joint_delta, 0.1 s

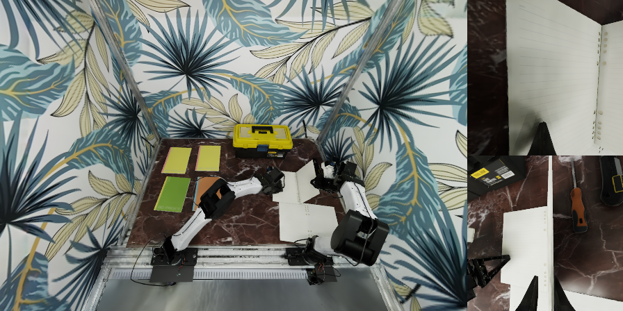R joints -27 77 54 -41 -28 -7, 313 -371 128, 55 25 -80, -12 -92 -37, 16. L joints -56 140 110 -21 3 -58, 334 -213 17, 28 -55 -79, -9 -83 55, 0. Camera -137 46 906, 63 -1 -78, 0 -100 1

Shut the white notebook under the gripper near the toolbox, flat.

R501499499501502501500 L499515491478501500500
